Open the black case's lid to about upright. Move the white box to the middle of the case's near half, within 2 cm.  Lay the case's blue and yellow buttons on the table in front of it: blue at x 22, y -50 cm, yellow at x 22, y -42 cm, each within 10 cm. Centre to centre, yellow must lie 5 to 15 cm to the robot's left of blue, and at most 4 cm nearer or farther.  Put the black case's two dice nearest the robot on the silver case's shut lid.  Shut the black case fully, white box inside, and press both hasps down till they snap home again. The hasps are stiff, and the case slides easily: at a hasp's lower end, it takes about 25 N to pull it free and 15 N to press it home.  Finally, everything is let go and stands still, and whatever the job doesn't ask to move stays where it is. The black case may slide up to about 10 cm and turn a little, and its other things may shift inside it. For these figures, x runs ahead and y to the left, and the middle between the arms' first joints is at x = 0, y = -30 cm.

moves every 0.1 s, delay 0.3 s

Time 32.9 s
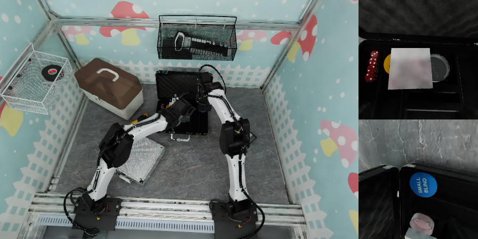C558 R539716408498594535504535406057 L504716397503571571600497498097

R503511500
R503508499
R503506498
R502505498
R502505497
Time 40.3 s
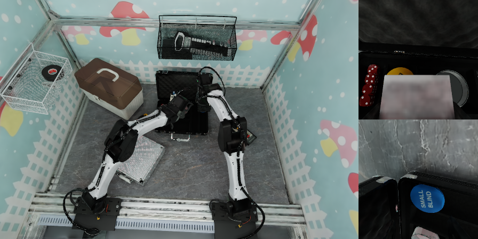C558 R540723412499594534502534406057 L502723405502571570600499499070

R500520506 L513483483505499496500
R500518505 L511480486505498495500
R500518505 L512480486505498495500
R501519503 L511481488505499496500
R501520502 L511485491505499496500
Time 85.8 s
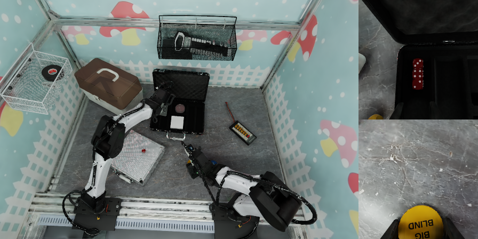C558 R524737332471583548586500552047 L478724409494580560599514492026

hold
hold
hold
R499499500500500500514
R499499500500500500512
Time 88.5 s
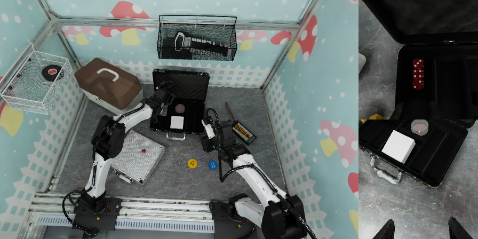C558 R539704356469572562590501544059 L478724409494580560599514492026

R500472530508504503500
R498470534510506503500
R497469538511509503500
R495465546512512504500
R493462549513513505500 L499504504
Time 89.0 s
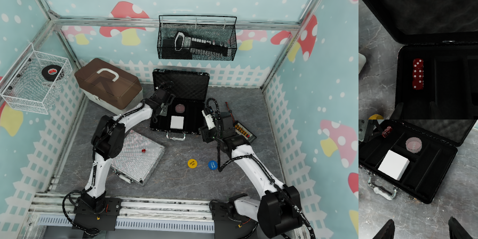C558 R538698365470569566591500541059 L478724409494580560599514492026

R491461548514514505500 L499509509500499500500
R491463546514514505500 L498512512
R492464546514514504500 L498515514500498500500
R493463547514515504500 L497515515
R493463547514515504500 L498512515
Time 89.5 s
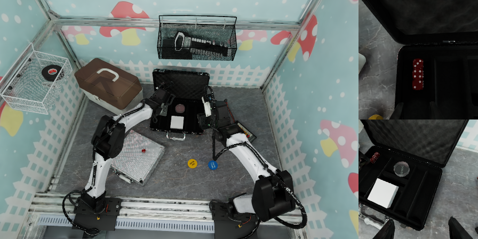C558 R537691379479562575596498529059 L478724409494580560599514492026

R493463546514515504500 L499509513
R494464545514515504500 L500508512
R495466543513514504500 L500507511
R498472532511511504500 L500506510
R499474527510510503500 L500505509
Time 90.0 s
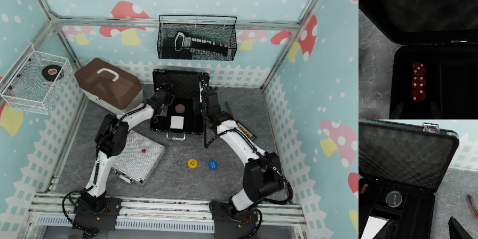C558 R533682397493552585599496510059 L477730412492580559599514494026

R498476523509508503500 L501506508
R496475524509507503500 L501507507
R497479521508506503500 L501507507
R498481518507506503500 L501508506
R498482516507505503500 L501508506
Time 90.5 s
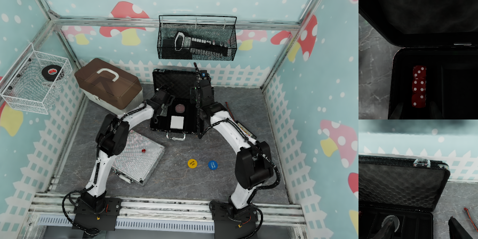C558 R532677407502545589600497500059 L477731413492580560599514494026

R497483514506504502500 L501509506
R497483513506504502500 L501509506
R497484513506504502500 L501510505
R498485513506503502500 L501510505
R498488510505502502500 L501510505
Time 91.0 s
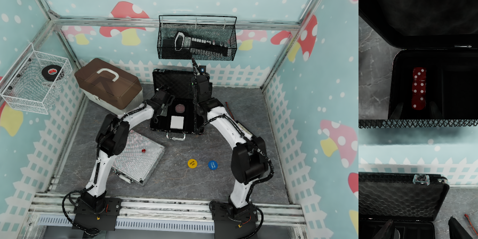C558 R532673412507541591600498493059 L477731414492579561599514495025

R499489508504502502500 L501510505
R499488507504501502500 L501510505
R498488506504501502500 L500510503
R499489506504501502500 L500510500
R499490506504501502500 L500509498
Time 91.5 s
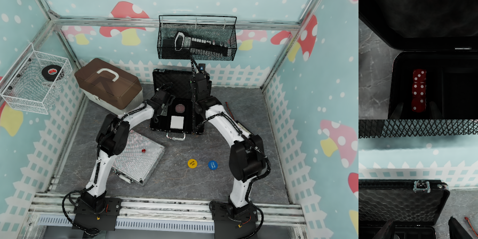C558 R532673414509540591600498491059 L477731415492579561599514495025

R499491505503500501500 L499509497
R499493503 L499509496
R499496502 L499509496
L499509496
L499508496
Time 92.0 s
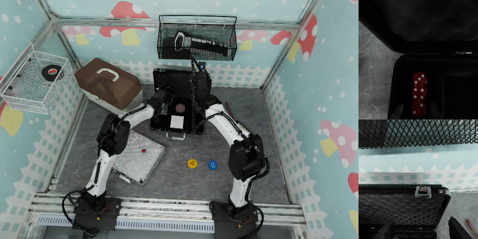C558 R531670415509537592600500490059 L477731416492578562599514495025

L499508496
L499508495
L499508495
L499508496497500500495
L500508496497500500495
L500507496497500500494
L500505496
L500504496
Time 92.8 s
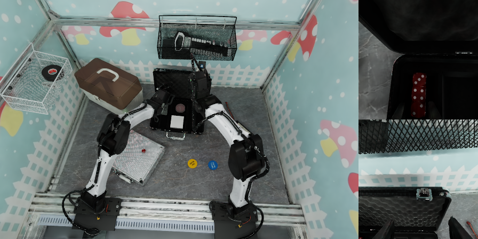C558 R531670415509537593600500490059 L477732416493578562599513495021

L500503496
L500503496
L500503496
L500502496
L500502496
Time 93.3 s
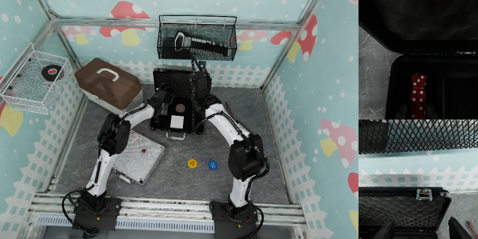C558 R531670415509537593600500490059 L477732417493578562599513495017

L500502496
L500502497
L500501497
L499502497
L499502497
L499502498
L499502498
L498502498
L498501498
L499501498
L499501498
R500500500500500500495 L499501498499500501495
R500501500500500500495 L499501498499500501495
R500500500500500500494 L499501498500500501494
R500500500500500500494 L498501498500500501495
R500500500500500500494 L498501499500500501495
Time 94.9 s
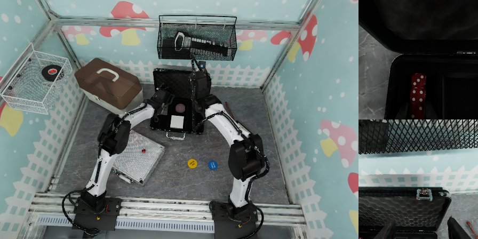C558 R531670415509537593600500491055 L477733417493579561599512495015

R500500500 L498502498500500501507
L499501498
L499501498
L498501499
L498501499
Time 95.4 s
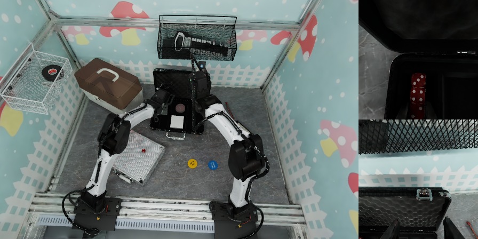C558 R531670415509537593600500491048 L477733416493579561599512495015

L498501499
L499501498
L500486498501500500500
L501471498503500498500
L501457499505500497500
L502444496507500497500
L504430497510500496500
L506417500513499494500
L507419510516499493500
L510426517518499492500
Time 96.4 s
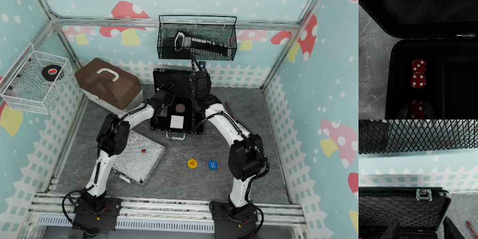C558 R531670415509537593600500491048 L477732411492582556599514493015

L512436520519499492500
L512429514519499492500
L512429515519499491500
L511421507518499492500
L508422501516499493500
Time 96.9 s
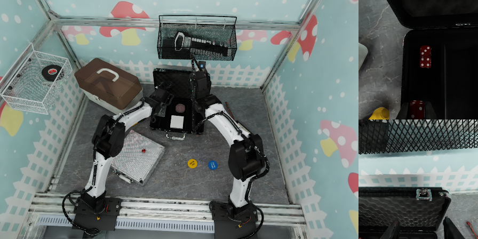C558 R531670415509537593600500491048 L475726407491584554598516492015

L506436502514498494500
L503438495514500493500
L499439488514501492500
L498440485514502492500
L497442483515504491500
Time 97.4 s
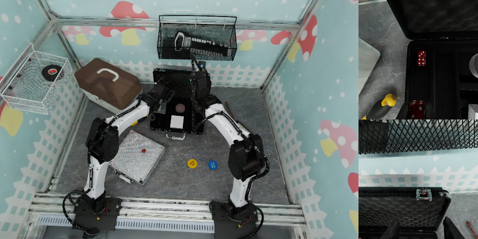C558 R531670415509537593600500491048 L477711403494581558599513492015

L496451480515506490500
L497461484513506491500
L498463486513507491500
L498462487514507490500
L496464486514507491500
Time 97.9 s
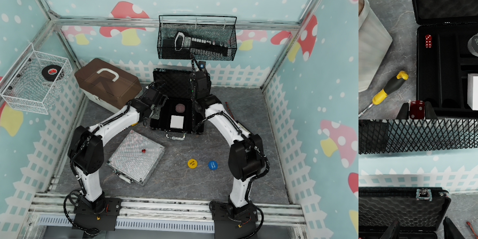C558 R531670415509537593600500491048 L470705390497582558599512489015

L496462484514507490500
L498462484515508490500
L497465485514508491500
L496465484514508491500
L496465483514508490500
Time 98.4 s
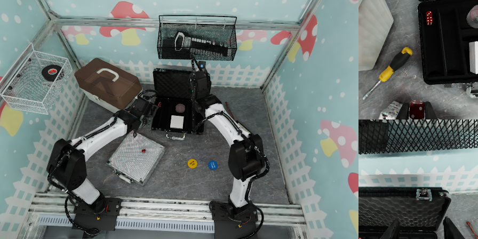C558 R531670415509537593600500491048 L463705374504583556598508481015

L497467487513508490500
L496469485513508491500
L495472483512508492500
L496475485511507493500
R504504509 L495480484509508493500
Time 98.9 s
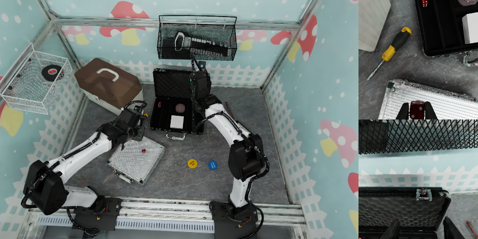C558 R531670415509537593600500491048 L457703360512582556596504472015

R508507518 L495486483508508493500
R508507518500501500500 L497488488507507494500
R508506519 L501497496508506495500
R507502517 L505503506509505495500
R505499517 L505508509509504495500
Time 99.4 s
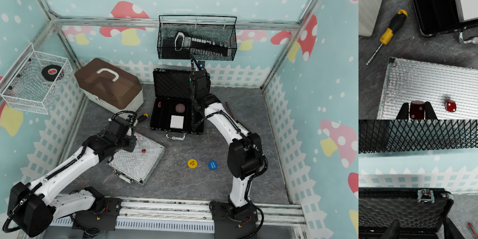C558 R531671418509537592600500491048 L452705349518583553594502465015

R504500515 L507501514511502494500
R504501513 L510492520513502493500
R503501511 L511488522514501493500
R503500509 L511487523513501493500
R504499507 L510484523513501493500
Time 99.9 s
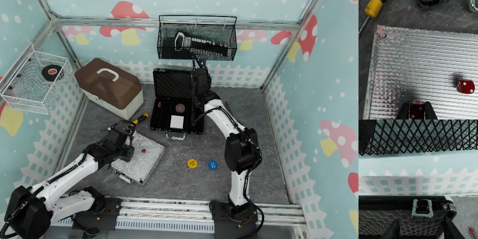C558 R533674424510538592599499490048 L449718342518587546592502461015

R504499508 L509486520512501494500
R504499509 L507489517510501495500
R504499510 L506492515509500496500
R503500509 L505495513508500496500
R503500509 L505497512507500497500
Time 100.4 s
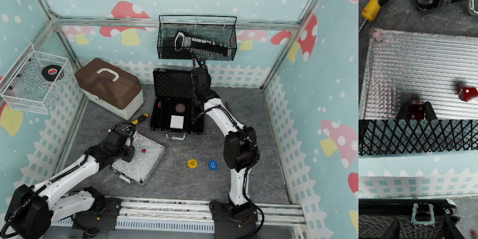C558 R533675426509538592600499490048 L450719343520585549592501461015

R503499507 L504497510506500497500
R504498505 L503497509505500498500
R504498504 L502497507504500498500
R504498504 L502497506504500498500
R504498504 L502497506504500498500
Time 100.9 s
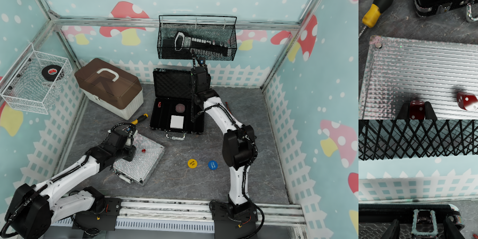C558 R533676428509538592600499490048 L451719345522583552592500461015

R504498504 L502497506503500499500
R503499503 L501497505503500499500
R501499502 L501497504
L501497503
L500497502
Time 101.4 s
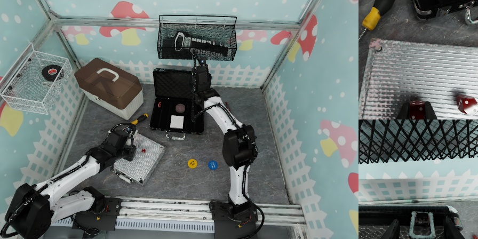C558 R534675429509537592599500490048 L451719346522582553592500461015

L500497502
L500497502
L500497502
L500497502
L501497502
L501497502
L501497502
L501497502
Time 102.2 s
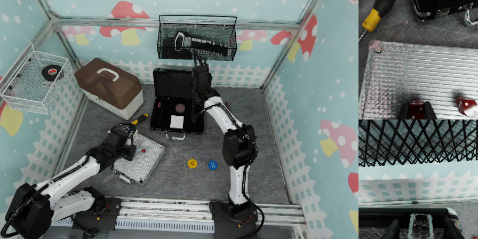C558 R534675429509537593600500490048 L451719346523581554592500461015

L500498502
R500500500500500500460 L500498501501500500520
R500500500500500500460 L500498501501500500520
R500500500501500500474 L501497502501500499512
R501500500500500500476 L501496503
R501500500500500500476 L502496503
R500500499500500500476 L502496503
L503481504507501496500
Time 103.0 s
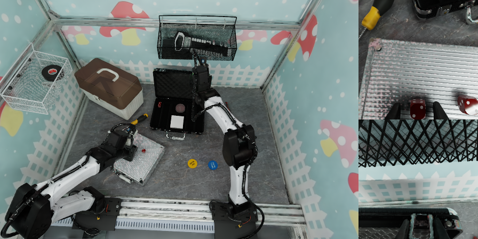C558 R534675429509537593600500490025 L451719346523582553592500461034

L504465506512501494500
L504461506514500493500
R500500489 L508459510516500492500
R499500478501500500490 L513458514517501491500
R500500477 L512466514514501493500
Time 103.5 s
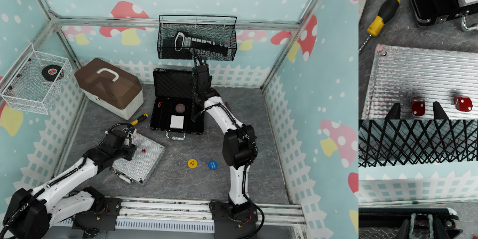C558 R534675429509537593600500490025 L451714346525577558592499461034

R502501470 L522476520513501493500
R501503467499502500490 L532487525512502494500
R502503470 L530491523510502495500
R502505467 L530498523509501496500
R501508464499502500490 L531501524508501496500
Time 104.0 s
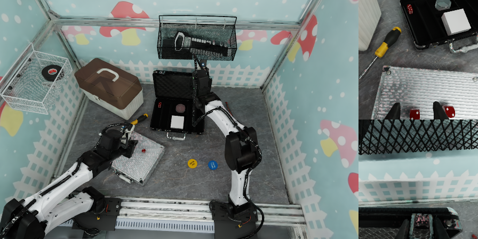C558 R533675424509533594600500491025 L455706350532567567591498459034

R502508468 L526502519506501496500
R501512464 L524501518506500496500
R501515461 L524495519508500495500
R502514467 L520494516507500496500
R502518466498502500490 L517493514506500496500
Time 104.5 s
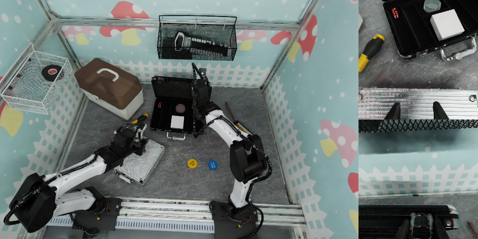C558 R532676413509532594600500491025 L465712355535565568589500454034

R501522464 L515489514507499496500
R501522465499502500490 L515489512506500496500
R503528465 L514490511505500496500
R505532466499501500490 L513487511505499496500
R506533468 L512487510505499496500
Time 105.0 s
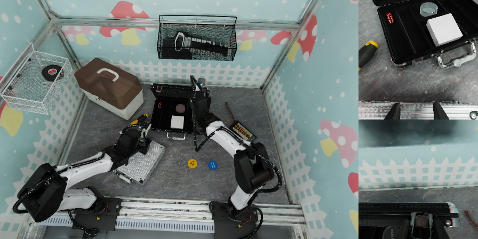C558 R531680401509530595600500491025 L470715358536563569588501453034

R507538470497501501490 L511487509505499496500
R508540472498502501490 L509487508504499496500
R509536474498503501490 L508487508504499496500
R509535476499503501490 L508488507503499497500
R510530479502504501490 L508488507503499497500
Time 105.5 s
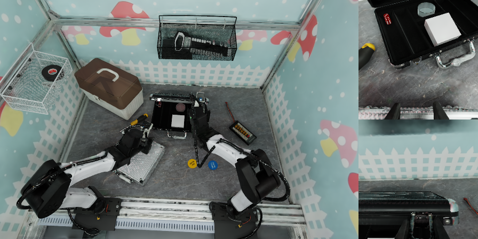C558 R531689390507529596600499493025 L471715359536562570588501453034

R510524483504504501490 L507490506503500497500
R511527486505505501490 L504493504502500498500
R512528489506505501490 L501498501
R512521492506505501490 L501500500
R513518495506505502490
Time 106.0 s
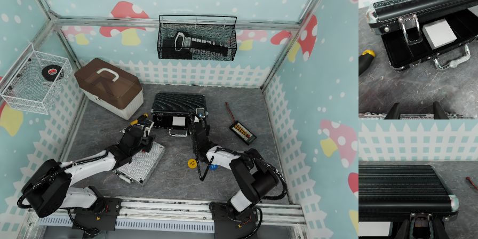C558 R531706380505533594600499495025 L473713360537559572589500453034

R513513497506506502490
R512512498506505502490
R511511498506505502490
R510507498506505502490
R510504498505506502490
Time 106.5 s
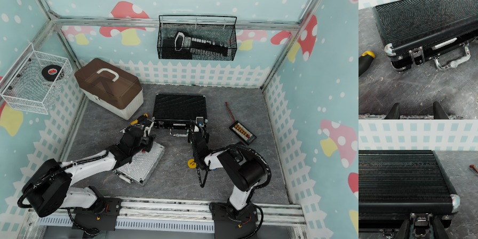C558 R532720377505532595600499496024 L473712361538559572589500454034

R510501499505506501490
R510498499505506501490
R510498499504506501490
R510499498504506501490
R510502498504506501490
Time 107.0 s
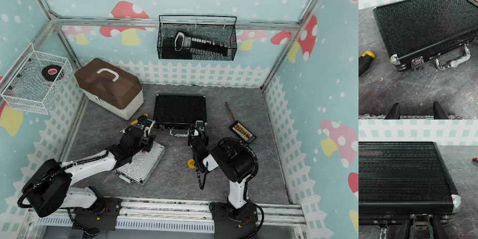C558 R533725377504531595600499496024 L474712361538559572589500454034

R510504497503506501490
R510503497502505501490
R510504496500505501490
R510504496500505501490
R510504496500505501490
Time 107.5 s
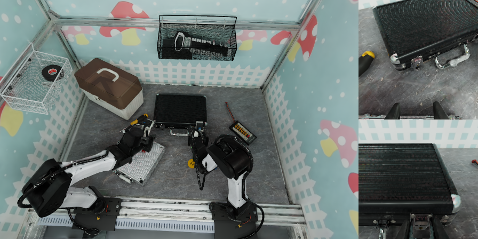C558 R533726377505527596600499495024 L474712361538559572589500454034

R510504496500505501490
R509504496499505501490
R509504496499505501490
R509503496499504501490
R508503497499504501490
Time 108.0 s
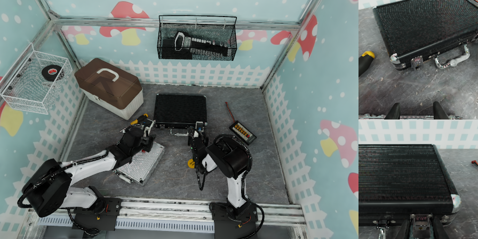C558 R533726377505526596600499495024 L474712361538559572589500454034

R506504498499503501490
R504503499
R502503499
R501503499
R501503499
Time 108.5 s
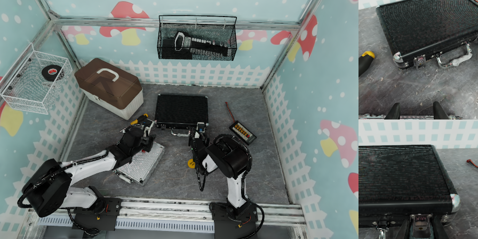C558 R535725376508526596600500492024 L474712361538559572589500454034

R501503499
R500503499
R500503499
R500503499
R500503499
R500503499
R500503499
R500503499498499499517 L500500500500500500540
R500503499498500499517 L500500500500500500540
R500503499499499499515 L500500500500500500540
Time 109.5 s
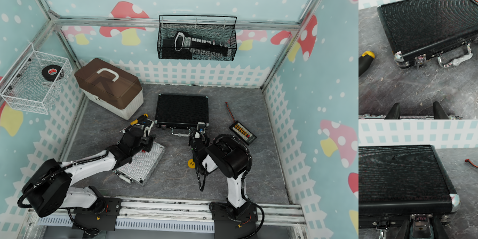C558 R535725376509526596600500491024 L474712361538559572589500454034

R494494503502497498500 L500500500500500500525
R492490505504496498500 L500500500500500500515
R492490505504496498500
R493490505504496498500
R493491504503497499500
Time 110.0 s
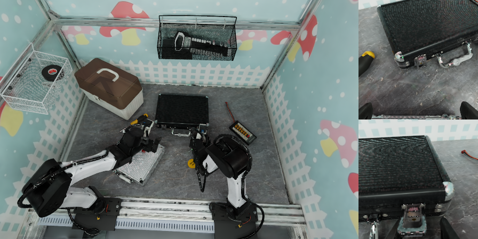C558 R537729375512530595599501487040 L474712361538559572589500454097

R494493504502497500500
R497482502 L499505511493502504500
R500470499499498501500 L499511522486504508500
R510480499494497501500 L499517529480506511500
R518499499488496501500 L497524525477508513500
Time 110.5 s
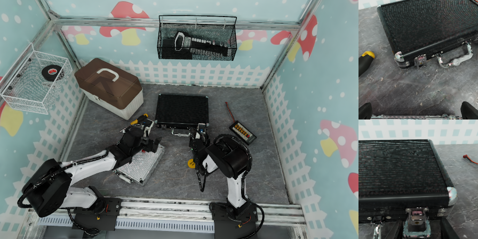C558 R536727375510528595600499490040 L474712361537559572589500454097

R517532495486497498500 L497532517473510514500
R508551489486497496500 L497535514471511515500
R501547481490497497500 L495542512476509512500
R499535477494498499500 L493548508480507509500
R500527478494498499500 L491542497485506506500
